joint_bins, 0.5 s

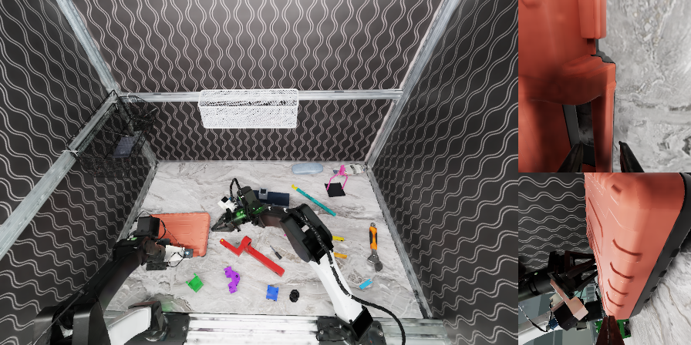R joints 40 139 92 10 -66 55, 320 161 74, -34 91 -24, 8 -23 -97, 0. L joints 6 67 33 -40 1 93, 215 326 51, 26 2 -96, -96 -5 -26, 33. Camera -82 -44 870, 66 4 -75, 3 -100 -3

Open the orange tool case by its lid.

128 128 128 128 128 128 0 128 129 127 129 128 128 88
